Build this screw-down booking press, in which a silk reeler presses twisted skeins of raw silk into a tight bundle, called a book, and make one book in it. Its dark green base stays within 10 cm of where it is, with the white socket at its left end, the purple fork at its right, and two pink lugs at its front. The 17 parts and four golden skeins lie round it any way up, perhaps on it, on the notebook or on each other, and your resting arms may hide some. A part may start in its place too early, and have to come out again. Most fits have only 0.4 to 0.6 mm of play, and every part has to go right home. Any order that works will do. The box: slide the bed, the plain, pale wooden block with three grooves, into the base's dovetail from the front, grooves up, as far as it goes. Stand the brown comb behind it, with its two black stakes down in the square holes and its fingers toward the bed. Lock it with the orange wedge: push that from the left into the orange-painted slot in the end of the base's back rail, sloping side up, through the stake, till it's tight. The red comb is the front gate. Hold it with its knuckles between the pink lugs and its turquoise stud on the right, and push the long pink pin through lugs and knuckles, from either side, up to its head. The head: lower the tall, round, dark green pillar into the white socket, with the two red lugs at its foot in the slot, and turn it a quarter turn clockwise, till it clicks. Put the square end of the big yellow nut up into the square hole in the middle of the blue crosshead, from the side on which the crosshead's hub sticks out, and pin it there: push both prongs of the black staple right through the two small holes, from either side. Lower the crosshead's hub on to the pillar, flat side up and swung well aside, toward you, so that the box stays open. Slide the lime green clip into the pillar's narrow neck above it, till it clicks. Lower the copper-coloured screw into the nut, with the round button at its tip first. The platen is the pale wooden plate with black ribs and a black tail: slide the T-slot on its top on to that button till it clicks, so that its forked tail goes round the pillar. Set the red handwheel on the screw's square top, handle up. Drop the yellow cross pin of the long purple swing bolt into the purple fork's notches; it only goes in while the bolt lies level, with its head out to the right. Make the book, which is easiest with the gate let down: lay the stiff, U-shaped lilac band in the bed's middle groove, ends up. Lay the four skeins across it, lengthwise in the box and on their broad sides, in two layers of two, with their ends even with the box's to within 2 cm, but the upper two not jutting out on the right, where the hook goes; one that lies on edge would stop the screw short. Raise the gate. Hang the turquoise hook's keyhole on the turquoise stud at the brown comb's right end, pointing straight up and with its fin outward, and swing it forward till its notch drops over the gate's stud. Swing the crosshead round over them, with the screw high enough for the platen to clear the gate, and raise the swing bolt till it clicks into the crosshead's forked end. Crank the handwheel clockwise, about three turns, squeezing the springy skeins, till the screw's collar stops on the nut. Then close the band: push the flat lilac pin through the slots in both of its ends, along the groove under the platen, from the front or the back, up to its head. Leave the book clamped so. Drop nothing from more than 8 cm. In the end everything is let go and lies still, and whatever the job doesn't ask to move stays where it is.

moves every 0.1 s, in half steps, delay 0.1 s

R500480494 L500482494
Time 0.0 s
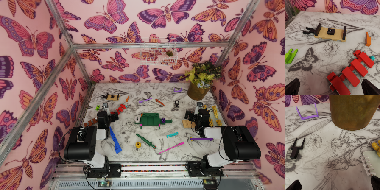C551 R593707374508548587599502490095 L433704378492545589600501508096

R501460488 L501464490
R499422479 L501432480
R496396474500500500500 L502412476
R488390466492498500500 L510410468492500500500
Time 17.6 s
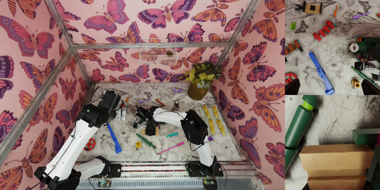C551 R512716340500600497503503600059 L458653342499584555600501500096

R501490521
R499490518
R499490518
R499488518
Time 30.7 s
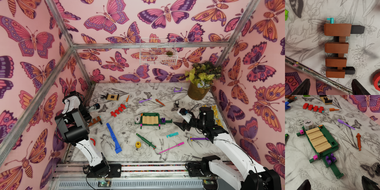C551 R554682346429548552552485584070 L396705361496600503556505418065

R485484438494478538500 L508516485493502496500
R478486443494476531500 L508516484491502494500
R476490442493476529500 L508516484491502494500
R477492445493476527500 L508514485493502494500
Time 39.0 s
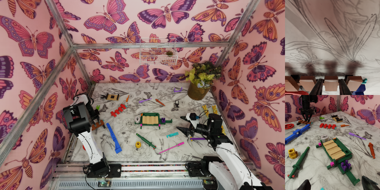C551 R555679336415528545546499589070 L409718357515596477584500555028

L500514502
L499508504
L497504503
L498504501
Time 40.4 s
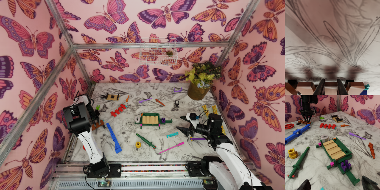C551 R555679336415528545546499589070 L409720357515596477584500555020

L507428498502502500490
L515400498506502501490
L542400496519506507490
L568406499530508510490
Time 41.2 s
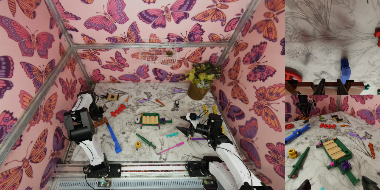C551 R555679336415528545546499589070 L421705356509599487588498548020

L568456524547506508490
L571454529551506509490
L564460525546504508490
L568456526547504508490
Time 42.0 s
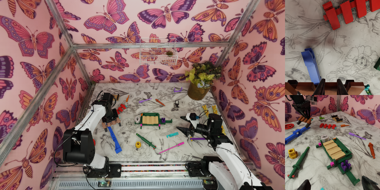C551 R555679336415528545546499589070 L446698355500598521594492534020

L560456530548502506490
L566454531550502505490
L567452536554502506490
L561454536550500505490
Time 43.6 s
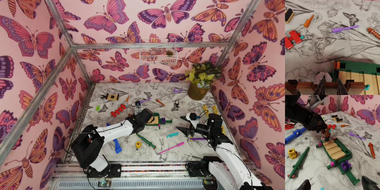C551 R555679336415528545546499589070 L492694365496563578600498507020

L583444540554506497490
L585438540554506497490
L583436538552506497490
L574444533547504494490
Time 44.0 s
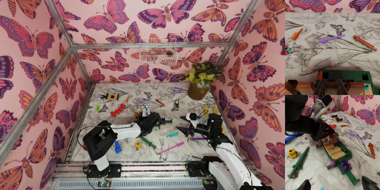C551 R555679336415528545546499589070 L504695368498548588600503501020

L562444530542504490490
L551450527538502487490
L542450523532502488490
L530456518526500486490
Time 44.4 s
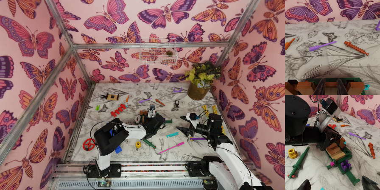C551 R555679336415528545546499589070 L512697371500537593600506497020

L524458512522500485490
L518464511518498486490
L515470508516498487490
L511476505513500489490
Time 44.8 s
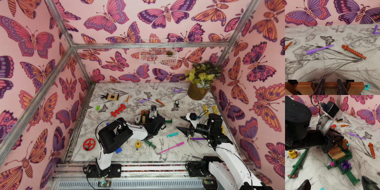C551 R555679336415528545546499589070 L514697372501532595600505498020

L511480505511500488490
L510480502511500490490
L508480502508500492490
L506480500508500494490
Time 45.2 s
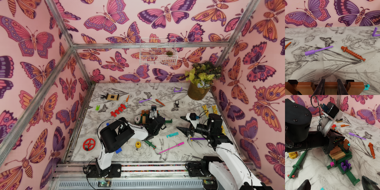C551 R555679336415528545546499589070 L514697373501530595600503498020

L506480500508502494490
L506480500508502494490
L506480500508502494490
L506480500506500493490
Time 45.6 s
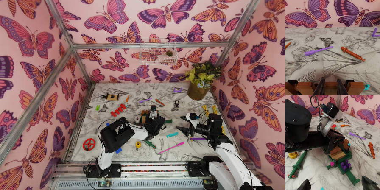C551 R555679336415528545546499589070 L514697373501529596600503498020

L504482499505500495490
L502486500
L500488502
L498492501
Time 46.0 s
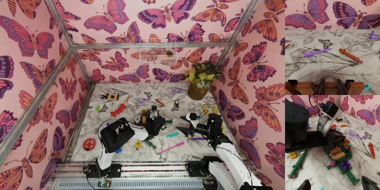C551 R555679336415528545546499589070 L515695373502527596600501497020

L498494501
L498494500
L498496500
L498496500
L498496500
L500496500
hold
L500496500
L500496500
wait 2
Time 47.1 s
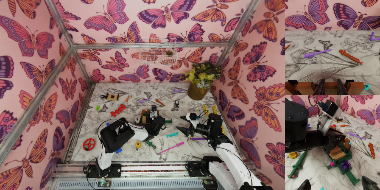C551 R555679336415528545546499589070 L515695373502526596600501498020

hold
hold
hold
hold
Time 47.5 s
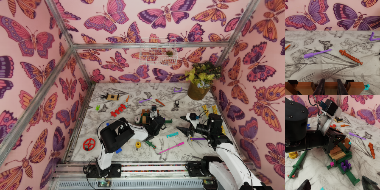C551 R555679336415528545546499589070 L515695373502527596600501498020

hold
L500504500
L498510500
L498514500
L498518500
L500516500
L500514502
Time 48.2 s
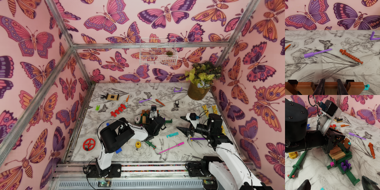C551 R555679336415528545546499589070 L515695373502527596600501498020

L500516500
L500516500
L500516500
L500516502
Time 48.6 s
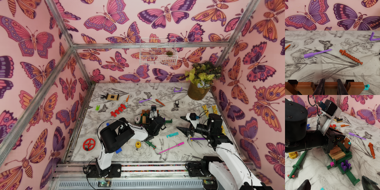C551 R555679336415528545546499589070 L515695373502526596600500498020

L500516500
L500516500
L500514500
L500506500
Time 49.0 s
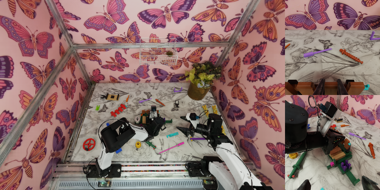C551 R555679336415528545546499589070 L515696373502526596600501498020

hold
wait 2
L500504500
L500506502502500500490
L500510502
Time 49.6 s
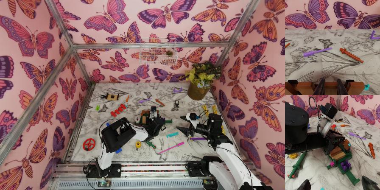C551 R555679336415528545546499589070 L515697373502526596600501498020

L500514500
L500514500
L500516502
L501522502
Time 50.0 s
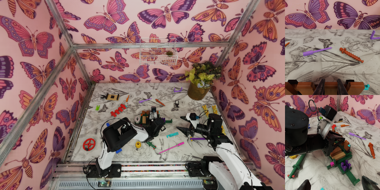C551 R555679336415528545546499589070 L515698373502525597600500498020

L502526500
L500500500500500500490
L500500500500500500490
hold
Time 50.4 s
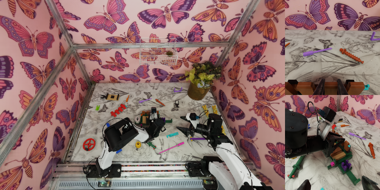C551 R555679336415528545546499589070 L515699372501523597600499499020

hold
L497502503498502501490
L495504505495502503490
L498504508495502505490
L500504508495502505490
L502502507495502505490
L505500505
L504498501
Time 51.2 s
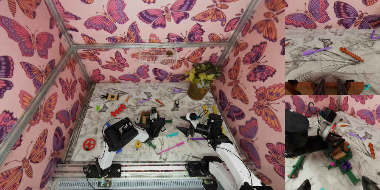C551 R555679336415528545546499589070 L515699372501525597600500498020

L502498499
L498496500
L496496501
L498496501
L499496504
L499496504
L500498502
L500496502
L499496504
L499496504
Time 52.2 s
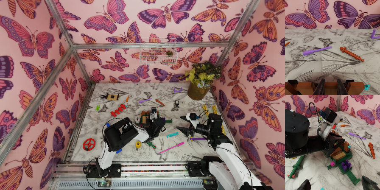C551 R555679336415528545546499589070 L515699372501525597600501498020

L500496502
L500496502
L500496502
L500496502
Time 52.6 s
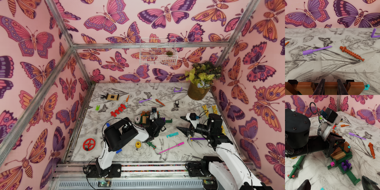C551 R555679336415528545546499589070 L515700373501526597600501498020

L500496502
L500496502
L500496500
L500496500
L500496500
L500496502
L500496500
L500496500
L500496500
L500496500
L500496500
L500496500
L500496500
L500496500
L500496500
hold
L500502500
L500508500
L500508500
L500514500
L500520500
L500520500
L500526500
L500532500
L500532500
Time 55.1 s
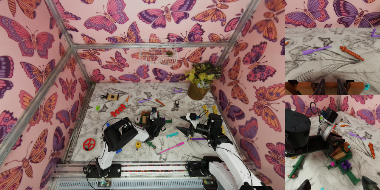C551 R555679336415528545546499589070 L515700373502526596600502498020

L500536500
L500500500
hold
hold
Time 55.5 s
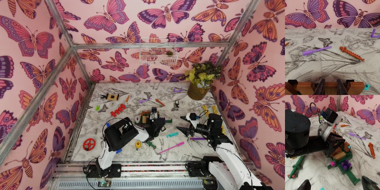C551 R555679336415528545546499589070 L515700373502526597600502498020

hold
L500504500
L500504500
L500510500
L500516500500500500490
L498516500
L498522500
L498528500498500501490
L498530500
L498534500
L497540497
L497542497
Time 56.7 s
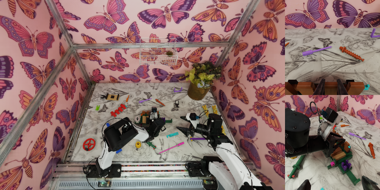C551 R555679336415528545546499589070 L515699373502526597600502497020

L497548497
L497552497495502503490
L497548497495502503490
L497548497493502502490
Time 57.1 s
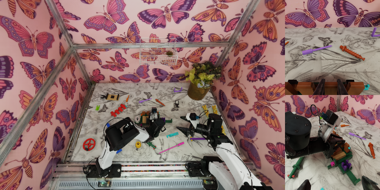C551 R555679336415528545546499589070 L515701373501526597600502498020

L495552495493502502490
L495552495493502502490
L495548495493502502490
L495542495495502503490
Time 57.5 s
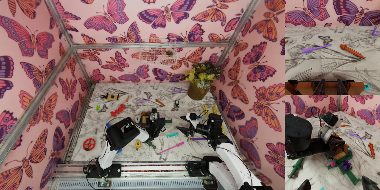C551 R555679336415528545546499589070 L515703373501526597600502498020

L495540495495502503490
L495540495495502503490
L495540495495502503490
L495536495495502505490
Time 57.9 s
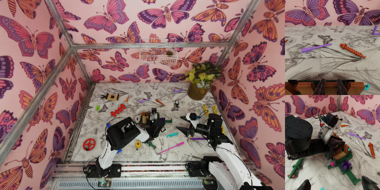C551 R555679336415528545546499589070 L515704373502526597600502498020

L497530495495502505490
L497530495494502507490
L497530495494502507490
L497530495494502507514
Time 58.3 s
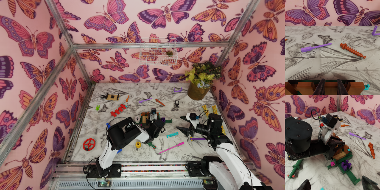C551 R555679336415528545546499589070 L515704373502525597600501498020

L497530495494502507508
L497530495492502506507
L501514496495502503500
L503504497
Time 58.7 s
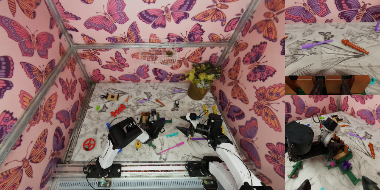C551 R555679336415528545546499589070 L514707373501527596600503498028

L502502499
hold
L503488480
L504476462503500497500
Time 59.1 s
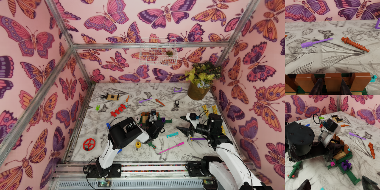C551 R555679336415528545546499589070 L514708372501529596600504498028

L495462441503498495500
L488440425506496491500
L491438448509494490500
L464438478502494490500
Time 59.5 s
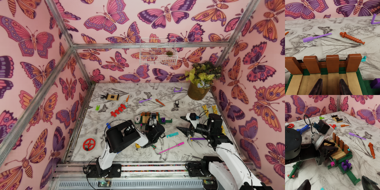C551 R555679336415528545546499589070 L514707363504530595600504495028

L435448504495496495500
L412450513488500499500
L415446517486504497500
L428452517484510498500
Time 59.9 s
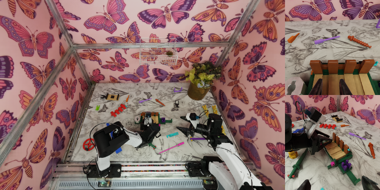C551 R555679336415528545546499589070 L504700363501533594600502498028

L431462513481514501500
L455476507484514504500
L456482511484516506500
L452488517482516508500
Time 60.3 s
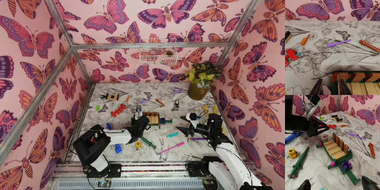C551 R555679336415528545546499589070 L491694366503540591600500497028

L436486523480516507500
L454480517485514502500
L467490525485518502500
L472498538485520502500
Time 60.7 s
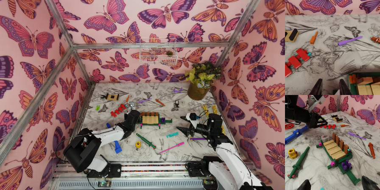C551 R555679336415528545546499589070 L480694370504550586600502495028

L463496555485520502500
L477486548492516500500
L489494551492520500500
L492502556491520502500
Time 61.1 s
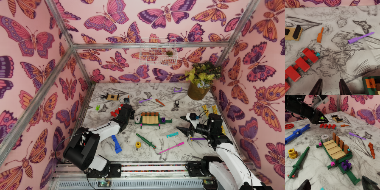C551 R555679336415528545546499589070 L471697377505559581600502492028

L480508571489518501500
L485498558496514501500
L489496557496516499500
L486498562496518501500
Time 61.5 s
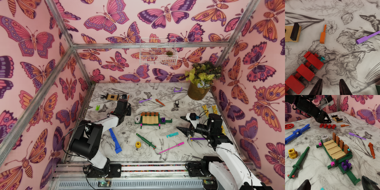C551 R555679336415528545546499589070 L465702385508566575599501489028

L478502577494518500500
L480496563498514501500
L490500553498514501500
L500502548500514502500
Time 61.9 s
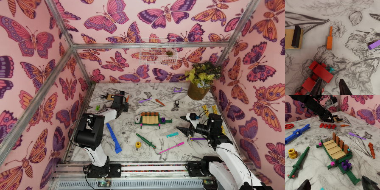C551 R555679336415528545546499589070 L460706394510571570599500486028

L503504552500514500500
L498502549502510500500
L498492541504508501500
L505488536508508502500
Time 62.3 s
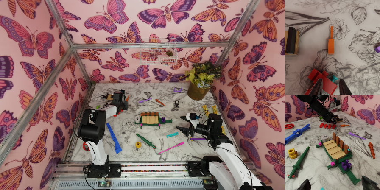C551 R555679336415528545546499589070 L459711399512574566598500482028

L510486534508508500500
L510490534508506500500
L510488534510506501500
L509486535510504501500
